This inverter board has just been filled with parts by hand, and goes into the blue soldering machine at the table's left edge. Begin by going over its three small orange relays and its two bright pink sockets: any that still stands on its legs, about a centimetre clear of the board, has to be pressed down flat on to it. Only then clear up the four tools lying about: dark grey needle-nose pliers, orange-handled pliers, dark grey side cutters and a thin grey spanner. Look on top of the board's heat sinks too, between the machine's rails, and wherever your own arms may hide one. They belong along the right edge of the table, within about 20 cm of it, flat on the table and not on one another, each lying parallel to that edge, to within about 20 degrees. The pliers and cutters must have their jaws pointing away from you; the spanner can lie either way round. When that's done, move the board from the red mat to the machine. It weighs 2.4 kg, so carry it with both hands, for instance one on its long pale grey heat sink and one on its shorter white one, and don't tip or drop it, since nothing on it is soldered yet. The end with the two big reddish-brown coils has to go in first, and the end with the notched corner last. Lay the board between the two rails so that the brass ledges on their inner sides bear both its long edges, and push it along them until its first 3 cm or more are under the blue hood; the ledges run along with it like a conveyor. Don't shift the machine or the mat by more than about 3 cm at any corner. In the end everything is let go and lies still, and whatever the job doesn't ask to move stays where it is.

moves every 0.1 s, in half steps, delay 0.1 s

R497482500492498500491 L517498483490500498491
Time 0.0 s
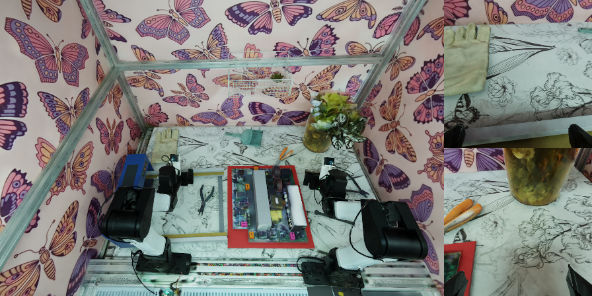C551 R604702378511544589599501487096 L448704388506542590600500493096

R493464501484496501491 L536498468482500498491
R476448507476496501480 L553494451473498495481
R456442509472492502485 L562492443468496495485
R450468501466492502492 L549500447465492495492
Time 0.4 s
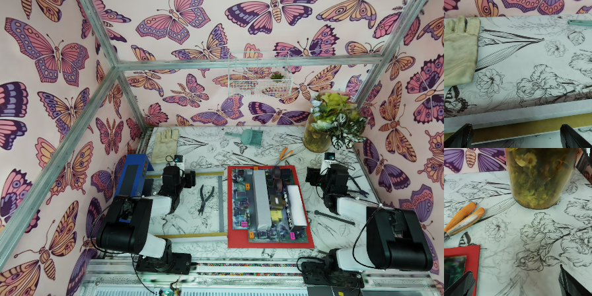C551 R602696380509548587599501489078 L455703383510549587599498490078

R448500489458496502485 L543506444460490497485
R445514486453500501485 L543512438458488497485
R446510488458500502491 L541510438459488498492
R446514494459500501484 L542504437460488497485
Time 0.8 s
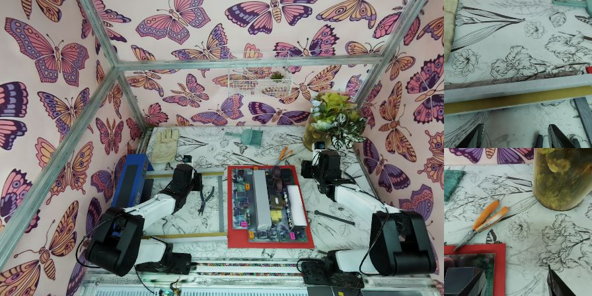C551 R591691382503560580600501496059 L466702375512562577599494490059

R448520492456500501485 L542502434459486498485
R451520492459500501492 L539500437463488499492
R446514494462500501485 L541498436463486499485
R445512492462500501485 L541500433460486499485
